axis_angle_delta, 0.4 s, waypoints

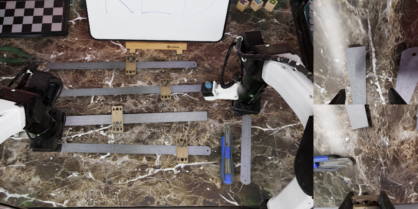R 305 -259 77, -5 -1 -100, 98 -17 -5, 32. L 226 239 48, -2 -4 -100, 100 -4 -1, 55. Camera 3 -14 839, 38 -2 -93, -1 -100 2

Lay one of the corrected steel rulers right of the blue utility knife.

right position: 2.1 -2.6 -3.0; rotation: 0.05 -0.20 0.98 10.5; gripper: 0.0
left position: 0.0 0.0 0.0; gripper: 5.6
